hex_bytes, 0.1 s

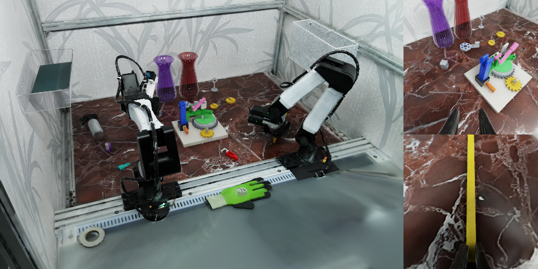R 329 844 1158, 29 71 65, 92 -1 -39, 10. L -173 643 1056, 28 48 83, 95 -1 -32, 23. Camera 861, 0 60 80, 100 0 0

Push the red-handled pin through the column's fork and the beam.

7F67EE7F18127DB815FFF800800800800800800C22
